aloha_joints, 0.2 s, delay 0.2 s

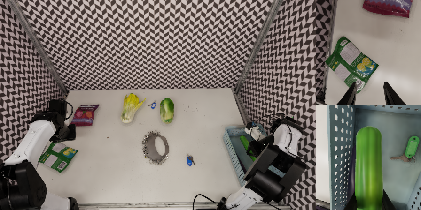R joints -42 96 74 -67 -13 -56, 247 -477 100, 15 15 -98, 25 -96 -11, 28. L joints 8 86 70 -57 -11 -3, 316 385 133, 24 23 -94, 25 -95 -17, 43. Camera -109 -48 883, 64 0 -77, -1 -100 -1
[0.137, 1.502, 1.222, -0.995, -0.197, -0.058, 0.46, -0.737, 1.675, 1.284, -1.169, -0.231, -0.979, 0.30]

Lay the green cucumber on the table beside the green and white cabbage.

[0.016, 1.447, 1.136, -1.056, -0.409, -0.091, 0.45, -0.516, 1.687, 1.380, -1.188, -0.204, -0.684, 0.17]
